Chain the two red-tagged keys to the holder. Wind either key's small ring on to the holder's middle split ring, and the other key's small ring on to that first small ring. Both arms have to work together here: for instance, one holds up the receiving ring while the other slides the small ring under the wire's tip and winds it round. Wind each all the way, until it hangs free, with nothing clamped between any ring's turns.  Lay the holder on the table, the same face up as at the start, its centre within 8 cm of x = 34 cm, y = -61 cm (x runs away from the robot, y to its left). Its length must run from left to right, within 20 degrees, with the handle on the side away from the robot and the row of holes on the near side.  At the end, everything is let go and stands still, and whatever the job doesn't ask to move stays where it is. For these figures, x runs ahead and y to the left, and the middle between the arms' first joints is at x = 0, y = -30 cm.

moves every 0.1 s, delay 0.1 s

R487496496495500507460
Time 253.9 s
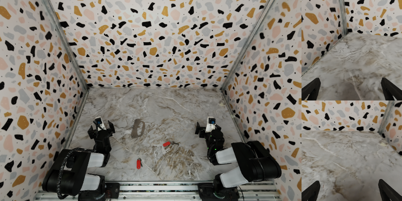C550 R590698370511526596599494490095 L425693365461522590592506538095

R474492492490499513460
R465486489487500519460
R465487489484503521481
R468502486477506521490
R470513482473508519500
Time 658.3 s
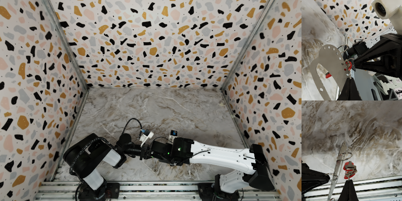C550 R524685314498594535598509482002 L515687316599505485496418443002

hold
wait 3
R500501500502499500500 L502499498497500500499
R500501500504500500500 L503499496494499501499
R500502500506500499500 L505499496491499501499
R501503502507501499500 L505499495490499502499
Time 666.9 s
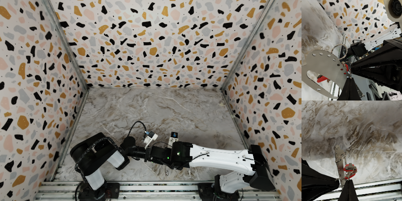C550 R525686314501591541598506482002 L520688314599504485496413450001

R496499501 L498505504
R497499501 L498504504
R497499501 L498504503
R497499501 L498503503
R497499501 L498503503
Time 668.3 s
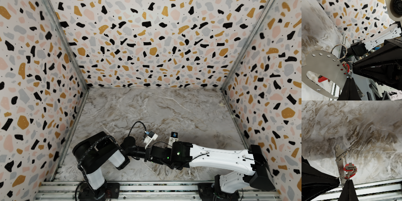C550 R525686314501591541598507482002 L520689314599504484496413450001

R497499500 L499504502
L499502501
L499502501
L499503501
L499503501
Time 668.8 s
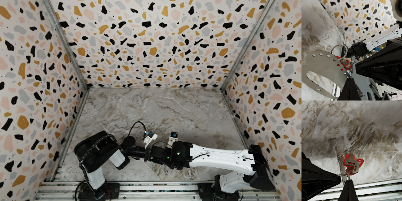C550 R524686314500591542598508482002 L520690314599504485496413451001

L499503501
L499503501
L499503501
L500503501
L500503501
L500503501
L500503501
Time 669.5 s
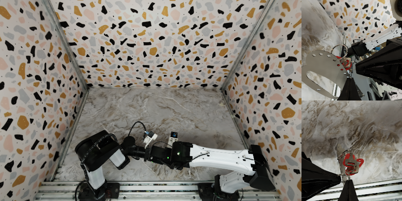C550 R524686314500591542598508482002 L520690315599504484495413450001

L500503501
L500503501
L500503501
L499503501
L498502502
L497502502
L496502502
L496502502
L496502502
R502500499 L496502502
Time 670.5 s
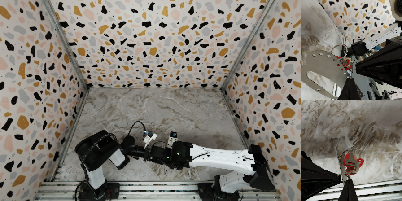C550 R524686314499591542598509482002 L519690315599504483495414450001

R502500499 L497502502
R503500499 L497502502
R503500499 L497502502499498502500
R503500499 L498502502499498502500
R503500499 L498502502499498502500
R503501499 L498503501498498502500
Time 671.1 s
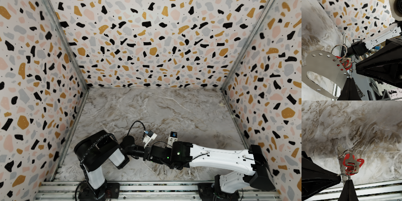C550 R523686315499591542598510482002 L519689315599504483495414450001

R504501499 L498503501
R504501499 L499503501
R504501499 L499503501
R504501499 L499503501
R504501499 L499503501
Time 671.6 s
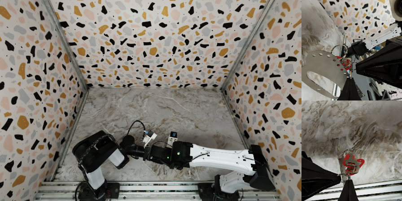C550 R523686315498591542598510482002 L519689315599504484495414450001

R504501499 L499503501
R504501499 L499503501
R504502499 L499503501
R504502499 L499503501
R504501499 L500503502506500499500
R504501500 L500503502514501498500
R504501500 L501503503521501497500
R503501500 L501502504525502496500
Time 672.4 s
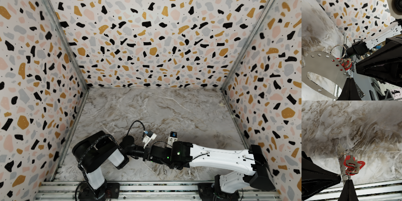C550 R523686315498591542598510482002 L518689315599504484495417445001

R503501500 L501502505526502496500
R503501500 L502501505527503495500
R503501500 L502501506528503495500
R503501500 L503501506528504495500
R502501500 L502500507528503495500
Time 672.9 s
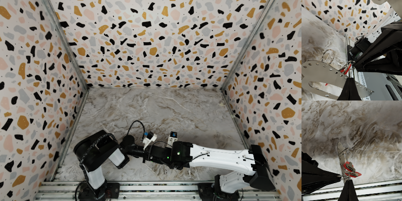C550 R523686314498591542598510482002 L519690315598504483489437423001

L502500507528503495500
L502500507521503496500
L502500506514502497500
L502499506508501498500
L502499506505501499500
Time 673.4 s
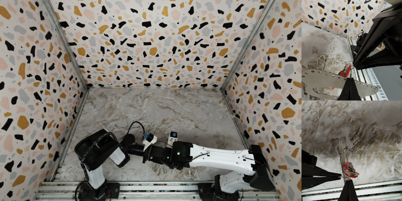C550 R523686315499591542598510482002 L519690316598505481484458411001

L502499506503501499500
L502499506
L501499505
L501499504
L501499504
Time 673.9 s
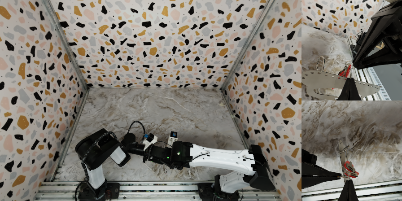C550 R524686315499591542598509482002 L519690316598505479482461410001

L501499504
L501499505
L501499505
L501499506
L502499506
L502499507
L502499508
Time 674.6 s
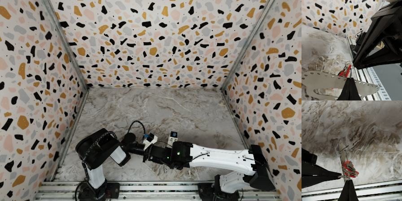C550 R524686315499591542598509482002 L519690316597505478481461410001

L502499508
L502500509
L502500509501497500500
L502499509501497500500
L501499508500496500500
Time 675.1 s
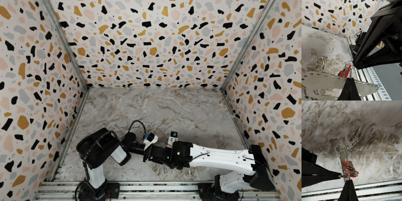C550 R524686315500591542598509482002 L520690316597504477480461410001

L501499508500496500500
L501499508500496500500
L501499508500496500500
L501499508500496500500
L501499508500496500500
L501499508500496500500
L501499508500496500500
L501499509501496500500
L502499510503496499500
L502499511504496499500
L502499512505497499500
L502498513506497498500
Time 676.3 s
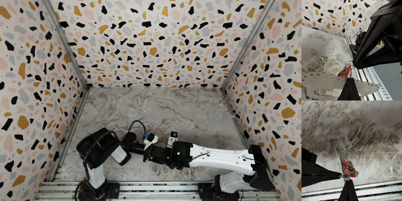C550 R524686315500591542598509482002 L520690316597505476480463410001

L502498513507496498500
L502498514507496498500
L502498515507495498500
L502498514505495499500
L502498513504495499500
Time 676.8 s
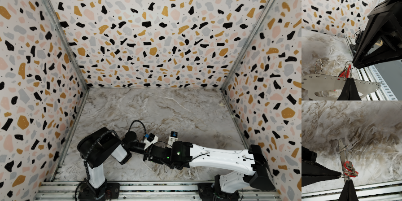C550 R524686315500590543598508482002 L520690317597504475477468408001

L502499513503495499500
L502499513502494500500
L502498513502494500500
L502498513501494500500
L502498513501494500500
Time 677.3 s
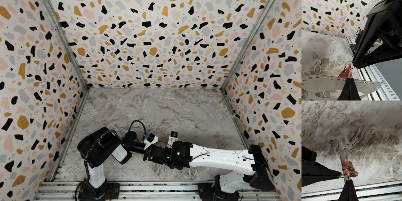C550 R524686315500590543598508482002 L520690317597504474477470407001

R498500499 L502498513501494500500
R498500499 L502498513501494500500
R498500499 L502498513501494500500
R498500498 L502498513501494500500
R498500498 L502497514500494500500
R498500498 L502497514500494500500
R498500499 L502496515500494500500
R498500499 L502496515500494500500
R498500498 L502496516500494500500
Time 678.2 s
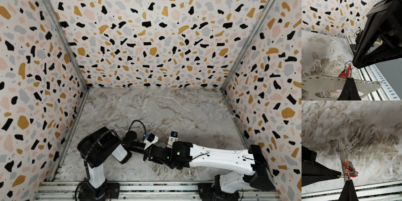C550 R524686315500590543598508482002 L520690317596505474476471407001

R498500498 L502495516500494500500
R498500498 L503495516501493500500
R498500498 L502495516501493499500
R498500498 L502495516501493499500
R498500498 L502495516501493499500
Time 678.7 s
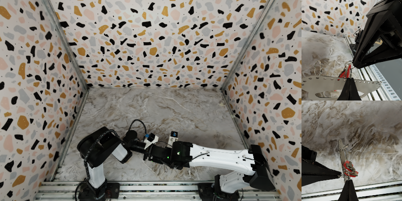C550 R524686315500590543598508482002 L520690317596505473475471408001

R498500498 L502495516501493499500
R498500498 L502495516501493499500
R498500498 L502495516500493499500
R498500498 L502495516501493499500
R498500498 L502495516501493499500
R498500498 L502495516501493499500
R498500498 L502495516501493499500
R498500498 L502495517501493499500
R498500498 L503495518501493499500
R498500498 L503495519501493499500
R498500497 L503495520501493499500
R498500497 L502495520501493499500
R498500496 L502496521501492499500
R498500496 L502496520501492499500
R499501495 L503496520501492500500
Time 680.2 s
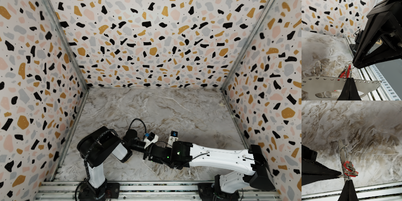C550 R524686316500590544598509482002 L520690318596505472475470408001

R498501495 L503496520501492500500
R499501495 L503496519501491500500
R498500495497499501500 L502496519501491499500
R498501495497499501500 L502496519501491499500
R498501495497499501500 L502496519501491499500
R498501495497499501500 L502496519501491499500
R498501495497499501500 L502496519501491499500
R498501495497499501500 L502496519501491499500
R498501495497499501500 L503497520503491499500
R498501495497499501500 L503497521505491499500
R498501495497499501500 L503498523506492498500
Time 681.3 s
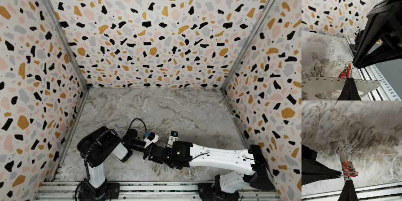C550 R524686316500590544598509482002 L520690318596505471474471408001

R498501495497499501500 L503498523508492498500
R498501494497499501500 L503499524509492498500
R498501494497498501500 L503500524509491498500
R498500494497498501500 L503500524507491498500
R498501493497498501500 L503499523505490499500
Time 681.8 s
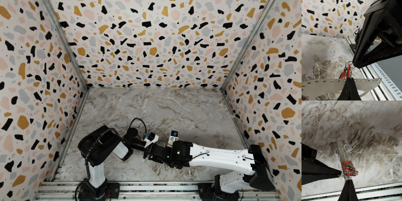C550 R525686317501590544598509481002 L520690319595505470471478407001

R497500493497498501500 L502499523503490499500
R497500493497498501500 L502499523503489499500
R497500493497498501500 L502499522502490499500
R497500493497498501500 L502499522502489500500
R497500493497498501500 L502498522502489500500
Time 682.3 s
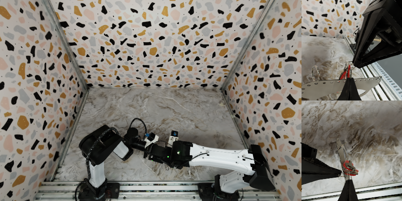C550 R525686317501590544598509481002 L521690319595504469471480407001

R497500493497499501500 L502499522502489500500
R497500493497498501500 L502499522501489500500
R497500493497498501500 L502499522501489500500
R497499492491499503500 L502498521502490500500
R496499491484500504500 L502498519502490501500
R495499489478500506500 L502498518503491501500
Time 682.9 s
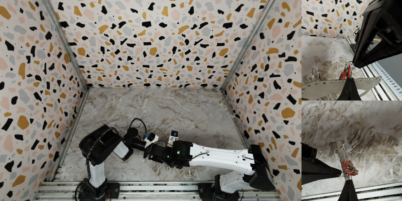C550 R524686317500591541597509480002 L520691319595505469471479407001

R495497487475500507500 L502496517505491501500
R495495485474499507500 L502494515506492500500
R495495484474498507500 L502494514506492500500
R494495483473498508500 L502494513506493500500
R494496482472498508500 L502494511506493501500
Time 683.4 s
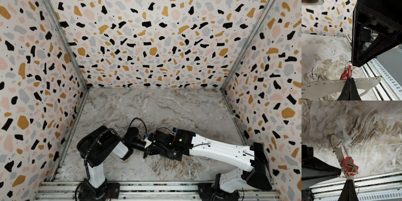C550 R524687316493598517596512473002 L520691320595507471473480406001

R495495482473498509500 L502493508506495500500
R495495482473497509500 L502493507506496500500
R496495482479497507500 L503493507506496499500
R496495483484496505500 L503492507505496499500
R497494483489496503500 L504491508505496498500
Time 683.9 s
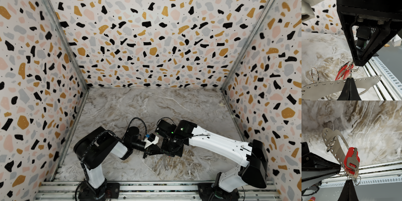C550 R524687316485599498594513469002 L520692319595510471473481406001

R497493484490497503500 L504490508505496498500
R497493484490497502500 L504490508505496498500
R497493484491497502500 L504490508504496498500
R497493484491497502500 L504490508504496498500
R497493485491498503500 L504490508504496498500
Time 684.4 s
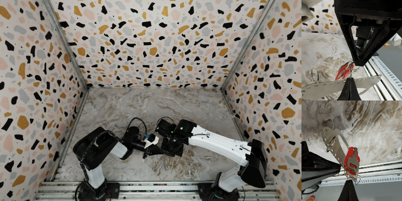C550 R523687316485599496594513469002 L520692319595510471473482405001

R497493484491497503500 L504490508504496498500
R497493484491497503500 L504490508504496498500
R497493484488498504500 L504489505510498496500
R497493483485498505500 L503489503515500494500
R497493483483499506500 L502488500520502493500
R497494482482498506500 L502487497522504492500
R497493482482498506500 L502486495524506491500
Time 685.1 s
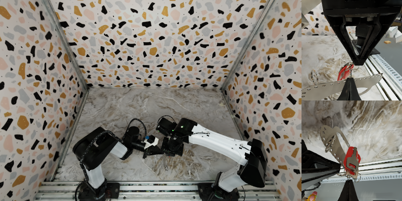C550 R523687315482598491594514468002 L520692319595511470471491405001

R497494483482498505500 L502485493524508491500
R498494484483499505500 L501484491525509490500
R498494486483499505500 L501483490525509490500
R499494487487499504500 L502483492520508491500
R499495488483499505500 L502484492518509492500
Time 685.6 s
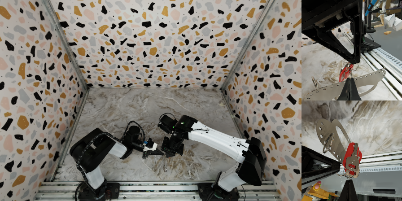C550 R522687313476595478593515466002 L519692317594512467465514407001

R499496488480499507500 L503484491518510491500
R499496487475500509500 L503484491519510491500
R498495485473499510500 L503483490519511490500
R498495484473499511500 L503483489519512490500
R498495484473499512500 L502483488519513490500
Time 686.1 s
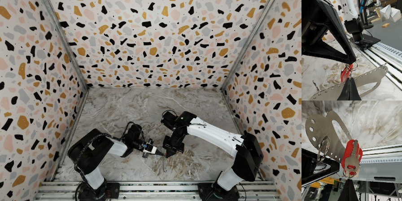C550 R522687312468585458591515461002 L519692316592515463460531414001

R498494484473499513500 L502482487519513490500
R498494483472499514500 L502482486518513489500
R499494484478499511500 L502483487514511490500
R499494486484500507500 L503482489510510491500
R499493488489500505500 L503481491508508491500
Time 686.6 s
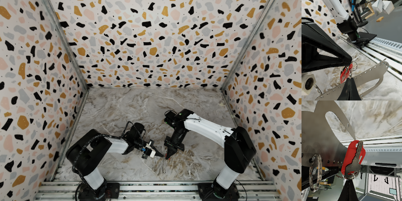C550 R522688310459570442589518458002 L518693314589517458454543422001

R500492489490500503500 L504480492507507492500
R500493490490501503500 L504481493506506492500
R500493490491501502500 L504481493505506493500
R500495492492501502500 L504483495505505493500
R499497495494501501500 L503485498504503494500
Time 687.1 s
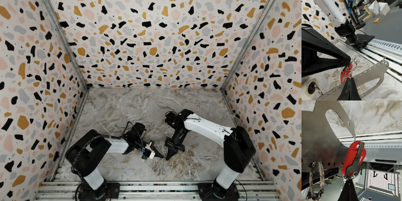C550 R522686309458567439589518457002 L519691313588516455453546425001

R499500497497500501500 L502488500504502496500
R499502499 L502490502504501496500
R499503500 L502493503503500497500
R500505501 L503494504503500498500
R500505502 L503494505503499498500
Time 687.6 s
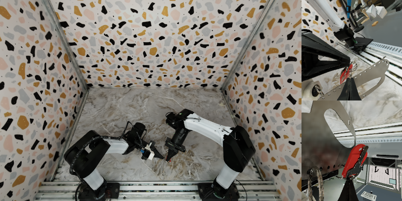C550 R522685307455562436588517455002 L519689311587514452452548427001

R500505502 L503495505503499498500
R500506502503499499500 L503495505503499498500
R500506502503499499500 L503495505503499498500
R500506502503499499500 L503495505503499498500
R500506502503499499500 L503495505503499498500
R500506502503499499500 L502496505508500496500
R499506502503499499500 L502497504512501494500
R500506502503499499500 L501498504516502492500
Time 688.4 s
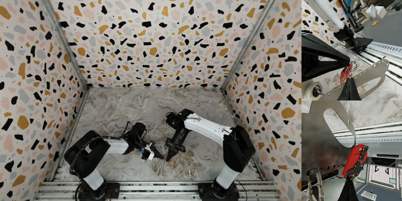C550 R522685307455562435588517455002 L519689311587514452452550428001

R500506502503499499500 L500500503517502491500
R499506502503499499500 L500501503518502491500
R500506503503499498500 L499502502518502491500
R500506503504499498500 L499502503513501494500
R500506503504499498500 L499502503508500497500
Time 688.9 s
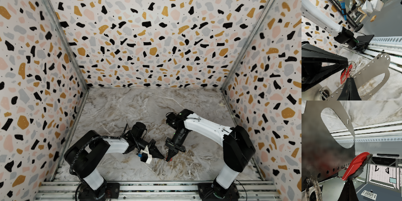C550 R522685307455561435588516455002 L519688311586514451457570444001

R500506503504499498500 L499502502503499500500
R500506503504499498500 L499503502
R500506503504499498500 L499503502
R500506503504499499500 L499502502
R500505503503499499500 L499502502
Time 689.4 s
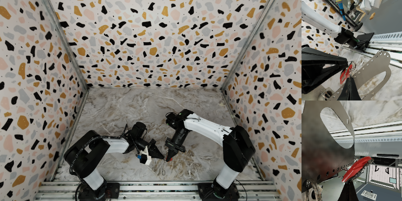C550 R522685307455562435588516455002 L519689311586514452458573446001

R500504503503499499500 L499501502
R501504502
R501503502
R501502501
hold
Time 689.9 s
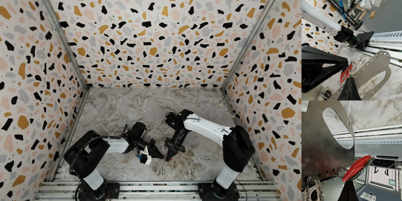C550 R522686307456563436588517456002 L518689312587516453457572445001

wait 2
L500498499
L499499498
L498500497
L497502496
L496503495
L496503495
L496503495
L496503495
L496503495
L497503496
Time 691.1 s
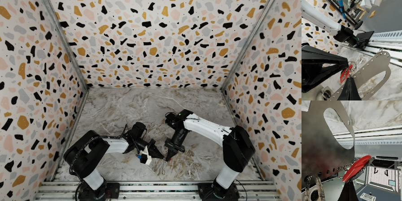C550 R521686307456564437588517457002 L518689312587516453458572445001

L497503496
L498503496
L498503496
L498503496
L498503496
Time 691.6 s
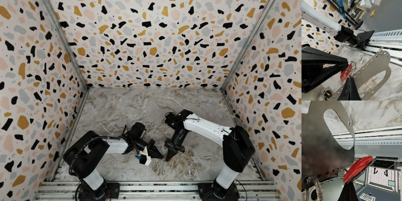C550 R521686307456564437588518457002 L518690312587515454459574447001

L498502497
L499502497
L499502497
L499502497
L499502497
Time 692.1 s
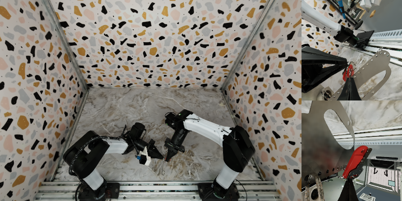C550 R521686307456564437588518457002 L518690312587515454459574446001

L499502497
L499502498
L499502499
hold
hold
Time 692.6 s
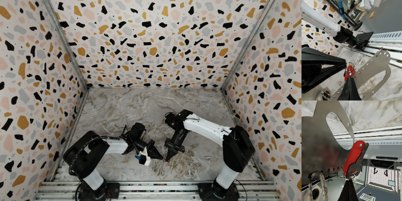C550 R521686307457564437589517457002 L517690311587515452458572445001

hold
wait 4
L502500500
L503500500
R500500500500500500511 L503500500
R500500500500500500511 L503500501
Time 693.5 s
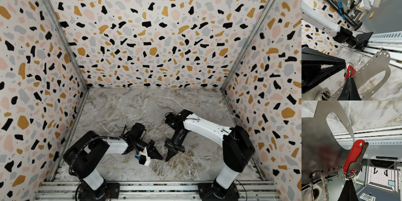C550 R522686307457564436589517457003 L517690311587515452458572446001

R499500501500500501508 L503500501
R496501503502500502500 L503500501
R495501504502500503500 L503500501
R495501504502500503500 L502501501
R496501505502500503500 L502501501
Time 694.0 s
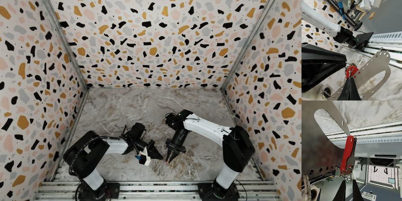C550 R523686306458563435589514457012 L518690311587515452458572445001

R496501504502500503500 L501501501
R497499503
R499496503
R500495502
R501494502
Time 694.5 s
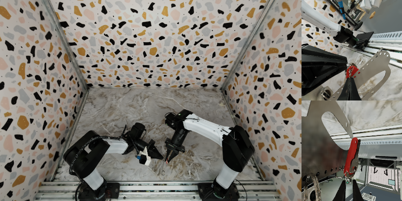C550 R522686307457564436589516457012 L518690311587515453458572445001

R502494502503500499500
R503493502506501497500
R504493502508502496500
R505491501511502495500
R504491501509502497500
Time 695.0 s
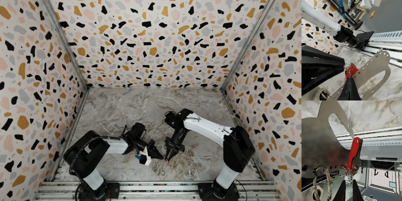C550 R522686309458567439589516456012 L518690311587515453458572445001

R503493500507501498500
R502495501504501499500
R502496501504500499500
R501495500503500500500
R501495500503500500500
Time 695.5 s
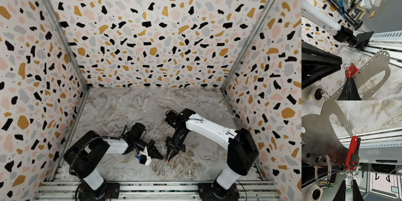C550 R523685309459571443588515456012 L518690311587515453458572445001

R501495500
R501496500
R501497500
hold
hold
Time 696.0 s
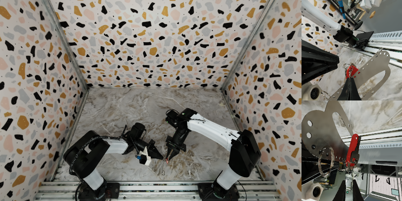C550 R523683309459572445588517456012 L518690311587515453458572445001

hold
R501500500505500497500 L500500501493498501500
R503499501511500495500 L500501501486496503500
R503498502516500493500 L500501501480494505500
R504498505519500492500 L499501500477493505500
R504501507520501491500 L500496502477492505500
